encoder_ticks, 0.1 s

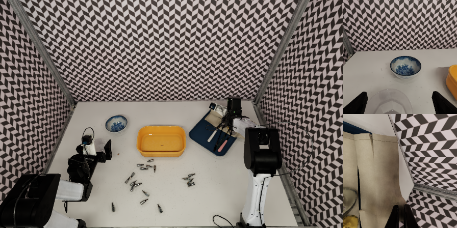R joints -2 124 84 4 12 -70, 586 -363 94, 78 -24 -57, 48 -34 81, 8. L joints 0 89 13 68 4 0, 373 293 130, 99 -7 -15, -7 -100 1, 93. Camera -101 -35 882, 65 -1 -76, -1 -100 -1
2026,3454,3002,2094,2183,1246,8,2043,3059,2197,2821,2091,2053,93

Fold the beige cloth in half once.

2028,3432,3014,2102,2193,1243,0,2043,3059,2197,2821,2091,2053,93
